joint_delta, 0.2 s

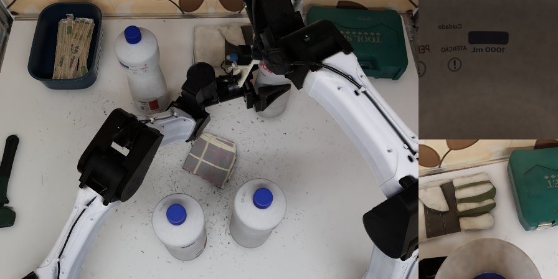R joints 29 112 112 -53 31 31, 473 -139 253, 70 -18 -69, -23 -97 3, 30. L joints -34 151 100 58 40 -9, 476 -148 133, 25 -96 11, -97 -25 6, 77. Camera -1 -2 854, 40 1 -92, 0 -100 -1

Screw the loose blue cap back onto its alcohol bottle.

R505527537498566553484 L495490497507442518483
